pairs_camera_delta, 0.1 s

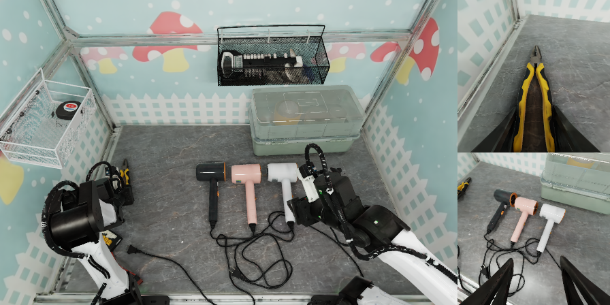R 200 131 740, -27 -7 96, 92 -30 24, 64. L -404 138 1013, -15 -26 96, 98 -15 11, 50. Camera 893, 0 -62 -78

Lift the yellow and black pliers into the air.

R: position x=+0 y=+0 z=+0 rotation rx=-0.1 ry=-0.1 rz=-0.1 grip=-4 | L: position x=+20 y=-9 z=-36 rotation rx=-2.1 ry=+3.7 rz=+3.9 grip=-42
